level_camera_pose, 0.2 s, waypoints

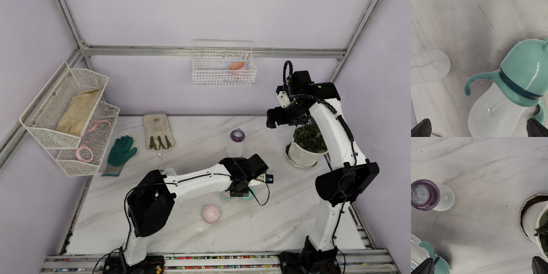R 298 593 580, -9 91 40, 98 1 20, 89. L 150 741 428, 18 82 54, -1 55 -83, 86. Camera 870, 2 76 65, 100 -2 0
R575648395491591540598501520089 L538685357518582554499555417086

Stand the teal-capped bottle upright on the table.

R575649395491591540598501519090 L539690352500587550476548416086
